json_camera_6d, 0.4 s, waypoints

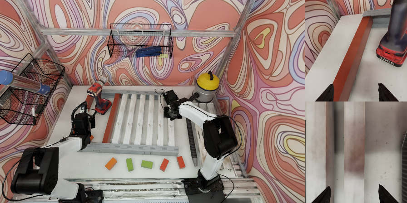R 120 85 935, 1 25 97, 100 4 -2, 63. L -405 94 889, -38 -36 85, 92 -6 39, 58. Camera 872, 1 -63 -77
{"right": {"position": [0.120, 0.085, 0.935], "rotation": [0.046, -0.967, 0.252, 0.999, 0.042, -0.020], "gripper": 0.063}, "left": {"position": [-0.405, 0.094, 0.889], "rotation": [0.086, -0.930, -0.358, 0.919, -0.065, 0.389], "gripper": 0.058}}

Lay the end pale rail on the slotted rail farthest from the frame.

{"right": {"position": [0.120, 0.083, 0.934], "rotation": [0.049, -0.969, 0.244, 0.999, 0.046, -0.017], "gripper": 0.062}, "left": {"position": [-0.477, 0.178, 0.869], "rotation": [0.050, -0.998, -0.025, 0.978, 0.044, 0.204], "gripper": 0.058}}
